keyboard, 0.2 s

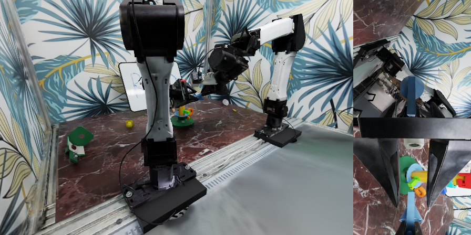R 112 142 641, -51 65 56, -19 -72 66, 8. L 76 157 651, 84 23 49, -18 -73 66, 33. Camera 349, 0 36 93, 100 0 0

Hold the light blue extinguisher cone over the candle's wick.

R> x8
